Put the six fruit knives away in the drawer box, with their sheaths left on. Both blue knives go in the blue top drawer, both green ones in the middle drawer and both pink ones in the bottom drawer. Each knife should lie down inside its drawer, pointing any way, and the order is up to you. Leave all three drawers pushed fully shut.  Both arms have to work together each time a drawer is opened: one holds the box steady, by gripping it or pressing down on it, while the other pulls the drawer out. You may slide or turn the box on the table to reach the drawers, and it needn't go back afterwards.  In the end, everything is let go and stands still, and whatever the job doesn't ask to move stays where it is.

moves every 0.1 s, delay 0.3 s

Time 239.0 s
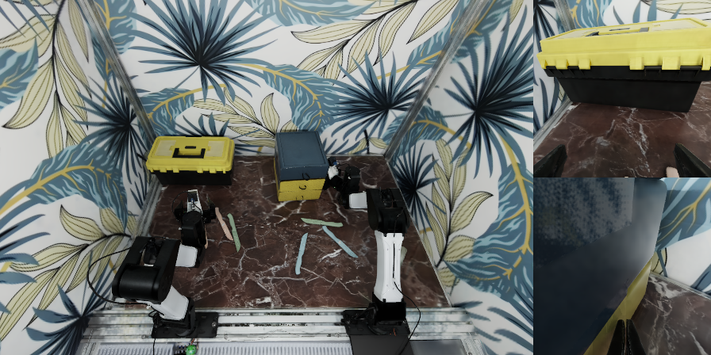C552 R557714424441521578580499560002 L433697373476521595597510522094

R469510482497495501500 L536472517494513497475
R477510485497496500500 L548461523493517495483
R484510485497495500500 L558459525488521495475
R488510483497495500500 L564466523482523496483
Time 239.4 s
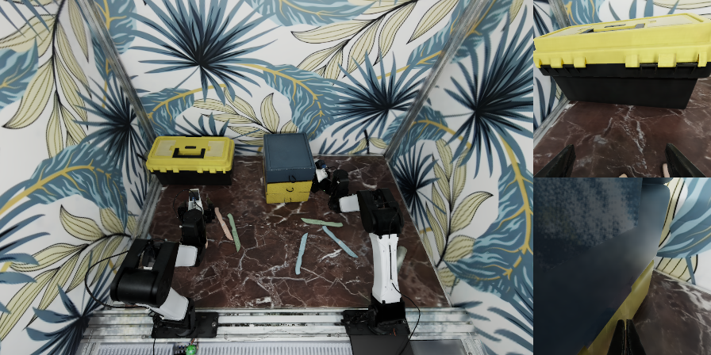C552 R547714420440521578579499561002 L438694375481524595598511517071

R495508481497494500500 L570472521477526498475
R503506479498494500500 L574475518474527499484
R514501477498494500500 L576480517473527501489
R524496477499495500500 L577489515471528503500
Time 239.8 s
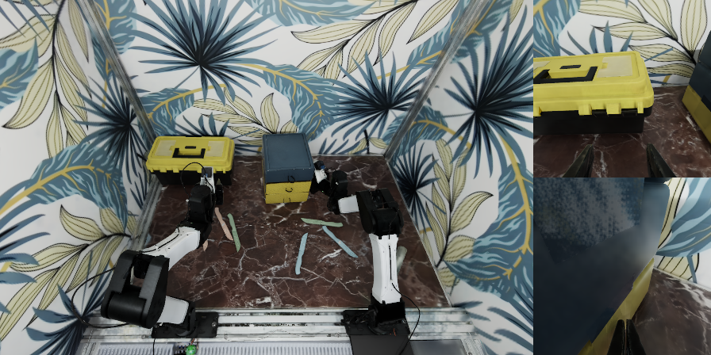C552 R547714419441521578579500561002 L457674386504529596600507494038

R527488468498499499515 L575497511472527505500
R527481459498503497516 L572499509474527507500
R514474447496507496525 L566504505478525508500
R505471443495510495517 L561506503480524509500
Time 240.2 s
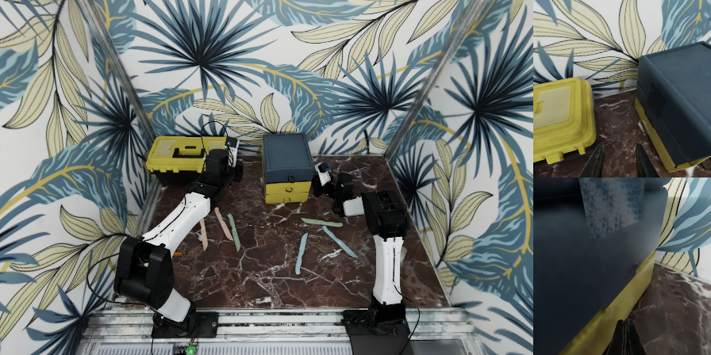C552 R553712412439522576578502562009 L482661396529546584594502466028

R493472442493514495518 L550511498483520509500
R485477443490518495510 L542513496486517508500
R474482448488522496506 L524516490489512506500
R470487453486526496500 L511514489492508505500
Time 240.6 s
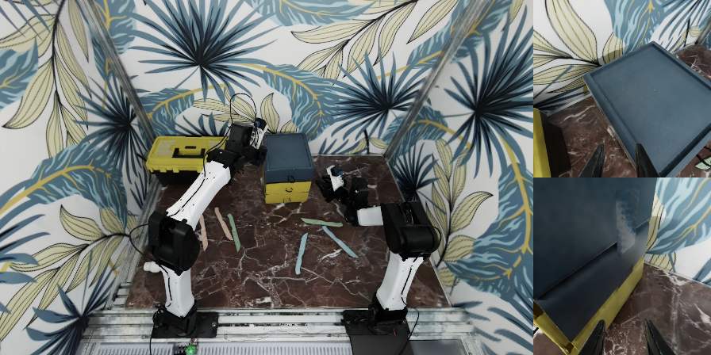C552 R557695395446522581583499556038 L503657403544559568584500446028

R466494462484529496500 L502510490494504503500
R467500469483532495500 L501503495498503502500
R467501480485533494500 L502501498
R469497486488533494500 L502500499
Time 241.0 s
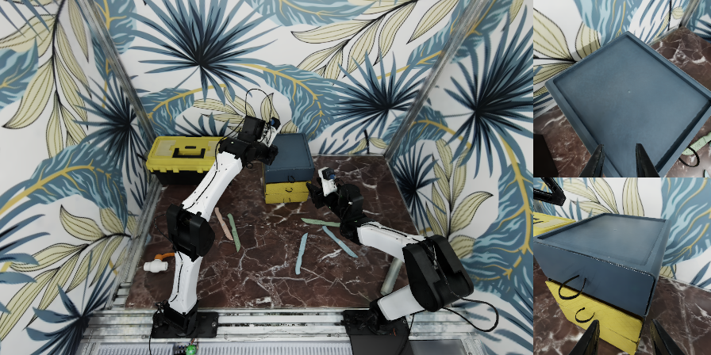C552 R540677377457523587590501544044 L509660401546567558579499439028

R476503492490531493500 L502500500
R481513496491528492500
R497524498492521490500
R508527499493514490500
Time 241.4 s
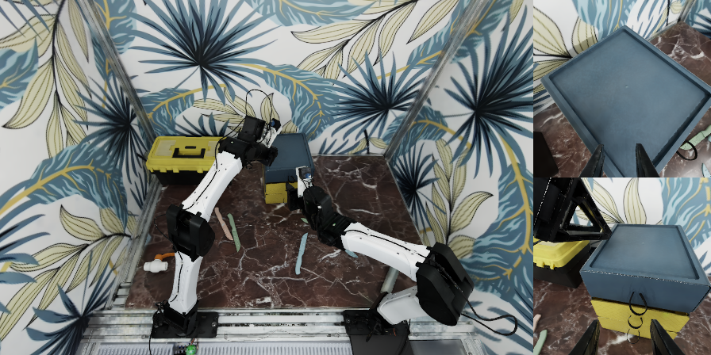C552 R521666371476529593597507523044 L509660401547567558578499437028

R513526500494509491500
R508522501496506493500
R505519501497504494500
R503518502497503494500
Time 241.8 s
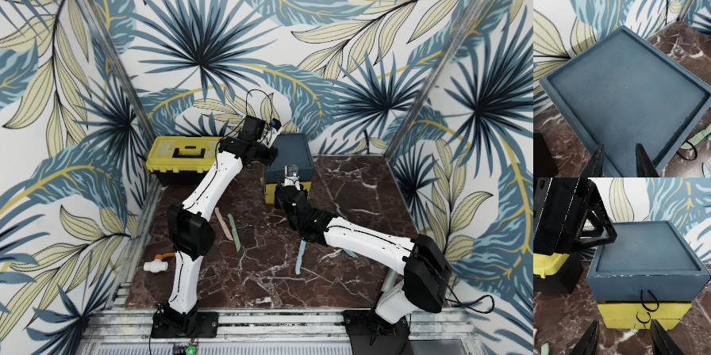C552 R519667370491533594600504508044 L509661401547567557578499437028

R501516501497502495500
R500512501498501496500
R500505500
hold
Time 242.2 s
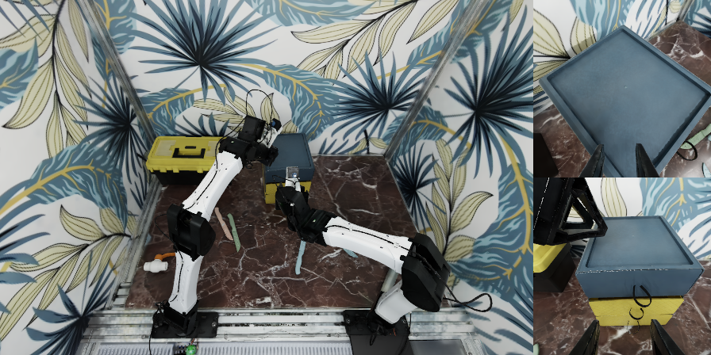C552 R520671370495536593600501505044 L509661401547567557578499437028

R499498500
R499498500
R499498500
R499498500
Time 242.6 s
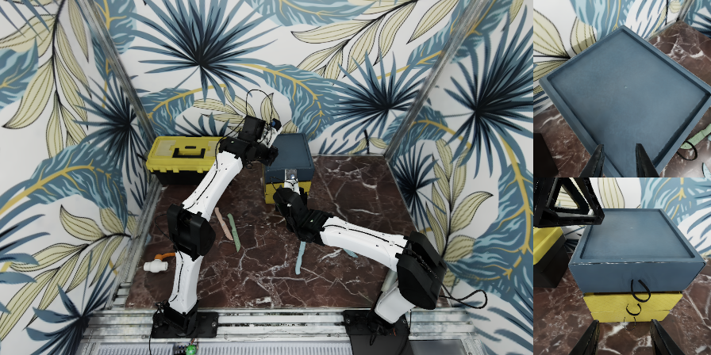C552 R521672371496536593600499504044 L509661401547567557578499437028

hold
R499498500
R499499500
R499498500
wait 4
R505504507 L504502499500505500500
R511510513500499501500 L507505498500511500500
R516517523 L510510497499516500500
R521526529498498499500 L510516496499518500500
R512529531498497499500 L507520495498514501500
R502530530497496498500 L501522497498509501500
R496524523498496499500 L497521498499504501500
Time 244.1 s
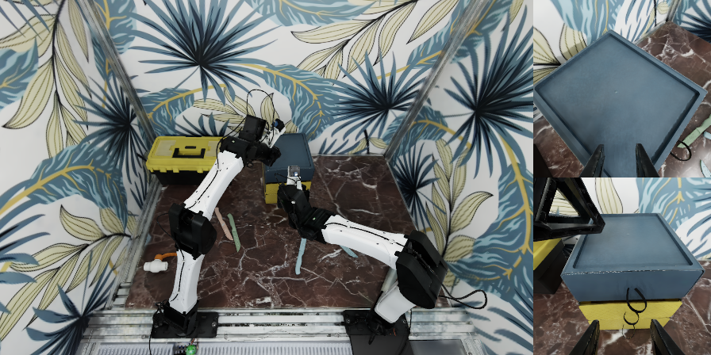C552 R525673376496534594600501503044 L513661400555566552569499428028

R493516517498496499500 L496520500
R495503512500497501493 L495510501
R496498509501498502493 L495498501
R498501506500498501492 L493501498
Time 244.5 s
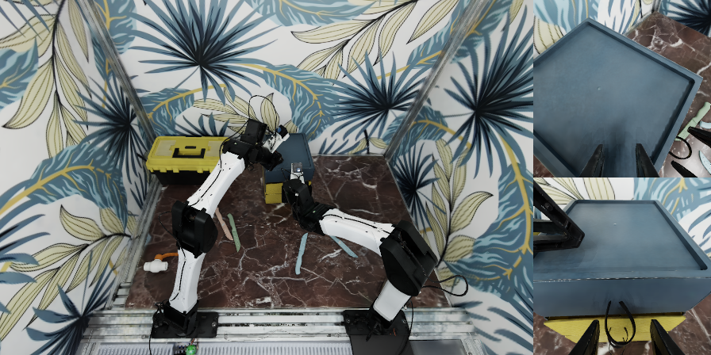C552 R527682384496538593600498505044 L515670399557569545564497423028

R500505505 L491503495
R501506504 L490504494
R500506504 L489506494
R500505503 L489506494
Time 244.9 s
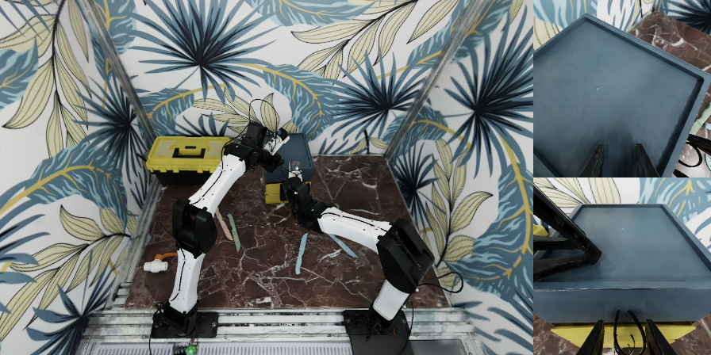C552 R525680385494536593600500506034 L515670400558566547564499423028

R500505503 L489506494497500501500
R500503501 L489506494497500502500
L489506494496500502500
L489506494497499502500
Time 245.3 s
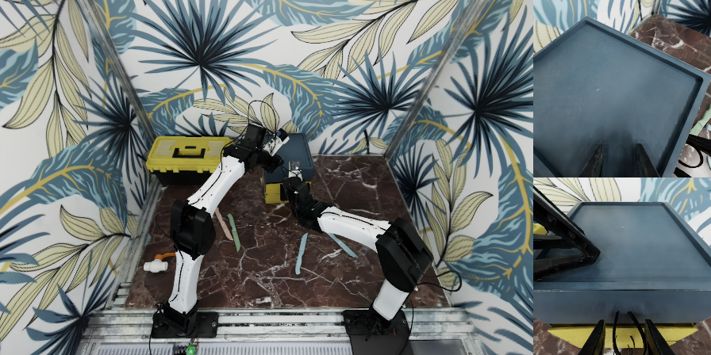C552 R525681386494537593600499507034 L515670400559565548563500423028

L489506494496499502500
L490506494496499502500
L492506495497499502500
L495506496497499502500
